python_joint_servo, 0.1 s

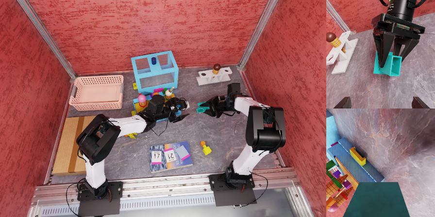R joints -7 101 57 -25 -48 53, 368 -229 75, 34 69 -64, -63 -34 -70, 30. L joints -44 112 63 29 25 32, 336 -119 142, 33 -89 -31, -90 -20 -38, 62. Camera -119 4 887, 53 -1 -85, -6 -100 -2
right.servo_j([-0.123, 1.770, 1.003, -0.441, -0.835, 0.926])
right.gripper.move(0.030)
left.servo_j([-0.761, 1.955, 1.098, 0.513, 0.431, 0.550])
left.gripper.move(0.062)

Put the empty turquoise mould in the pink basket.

right.servo_j([-0.091, 1.728, 1.045, -0.605, -0.842, 1.231])
right.gripper.move(0.019)
left.servo_j([-0.780, 2.004, 1.166, 0.435, 0.526, 0.629])
left.gripper.move(0.063)
